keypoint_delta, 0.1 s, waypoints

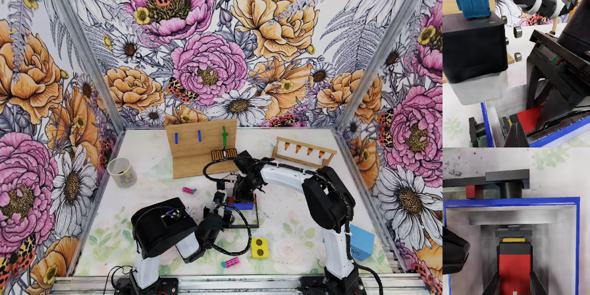R 64 854 454, -38 93 -1, 0 1 100, 26. L 17 818 421, 35 26 90, 93 -4 -36, 0. Camera 880, 0 76 65, 100 0 0

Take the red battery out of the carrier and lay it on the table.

R486492497524508509524508488 L496508498499513497499512497
